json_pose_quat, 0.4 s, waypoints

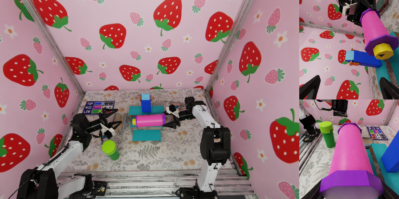R 356 -109 205, -9 94 -32, 100 10 2, 80. L 317 160 271, 51 -86 -3, -18 -8 -98, 96. Camera -77 -64 900, 64 6 -76, 7 -100 -2
{"right": {"position": [0.356, -0.109, 0.205], "rotation": [0.425, -0.542, -0.607, -0.397], "gripper": 0.080}, "left": {"position": [0.317, 0.160, 0.271], "rotation": [0.117, -0.256, 0.669, -0.688], "gripper": 0.096}}

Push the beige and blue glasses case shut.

{"right": {"position": [0.409, -0.085, 0.165], "rotation": [0.435, -0.540, -0.586, -0.420], "gripper": 0.038}, "left": {"position": [0.320, 0.172, 0.257], "rotation": [0.100, -0.462, 0.600, -0.645]}}
